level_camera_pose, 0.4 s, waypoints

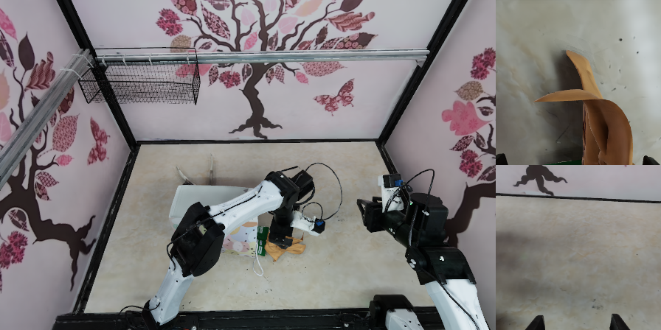R 330 628 393, -20 48 85, 98 7 19, 46. L 119 779 377, 18 98 -7, -31 -1 -95, 90. Camera 884, 0 76 64, 100 0 0
R583657348480548585598507519046 L530695344518598493469499405090

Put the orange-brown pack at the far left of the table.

R583657348479548585598507519045 L530695344518598493470499405086
